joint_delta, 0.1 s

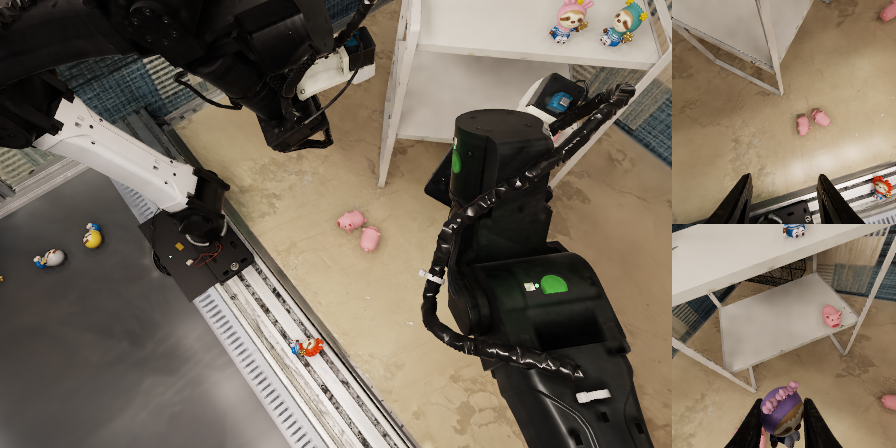R joints 60 83 80 -30 26 28, 282 24 297, 75 43 -50, 39 -90 -19, 30. L joints -42 56 75 -80 -13 -20, 177 202 258, 49 -14 -86, -31 -95 -2, 44. Camera -22 -80 700, 27 33 -91, 78 -63 0

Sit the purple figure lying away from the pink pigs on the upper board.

R478490527602453389496 L499487504509512510500
